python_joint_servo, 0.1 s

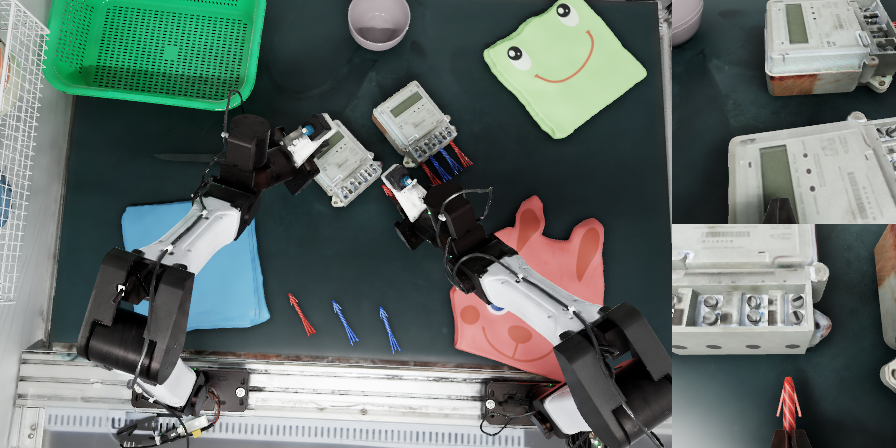R joints 33 105 45 14 -7 -7, 347 -44 29, 50 49 -71, 70 -72 -1, 5. L joints -16 112 56 15 31 26, 428 97 64, 48 -67 -57, -82 -58 -2, 0. Camera 175 59 940, 13 1 -99, 4 -100 0
right.servo_j([0.575, 1.841, 0.793, 0.253, -0.128, -0.123])
right.gripper.move(0.005)
left.servo_j([-0.272, 1.946, 0.969, 0.260, 0.536, 0.449])
left.gripper.move(0.000)

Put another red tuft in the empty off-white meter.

right.servo_j([0.575, 1.841, 0.794, 0.252, -0.130, -0.123])
right.gripper.move(0.000)
left.servo_j([-0.270, 1.954, 0.967, 0.232, 0.537, 0.452])
